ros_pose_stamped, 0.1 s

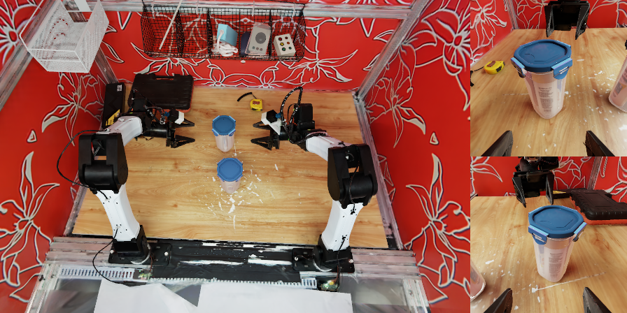R 414 -72 133, 12 96 -26, 99 -12 3, 65. L 414 167 124, 14 -95 -29, -99 -13 -6, 64. Camera -112 -10 908, 48 1 -88, 4 -100 1
right_pose: {position: {x: 0.4135, y: -0.0724, z: 0.1327}, orientation: {x: -0.588, y: -0.533, z: -0.462, w: 0.396}}
right_gripper: {position: 0.0650}
left_pose: {position: {x: 0.4137, y: 0.1668, z: 0.1243}, orientation: {x: 0.594, y: -0.543, z: 0.461, w: 0.375}}
left_gripper: {position: 0.0641}

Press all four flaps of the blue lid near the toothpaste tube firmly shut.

right_pose: {position: {x: 0.4330, y: -0.0540, z: 0.1228}, orientation: {x: -0.553, y: -0.543, z: -0.449, w: 0.445}}
right_gripper: {position: 0.0637}
left_pose: {position: {x: 0.4308, y: 0.1448, z: 0.1221}, orientation: {x: 0.560, y: -0.538, z: 0.458, w: 0.433}}
left_gripper: {position: 0.0638}
